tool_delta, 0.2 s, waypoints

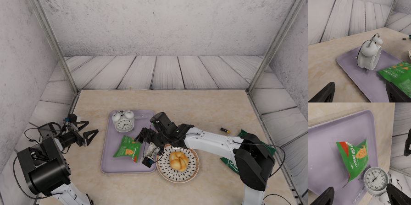R -46 756 414, -66 73 17, -70 -68 19, 82. L -303 747 500, 69 21 69, 72 -14 -68, 80. Camera 879, 0 75 66, 100 0 0

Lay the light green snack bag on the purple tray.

R501500457502501501501 L500500500500500500501
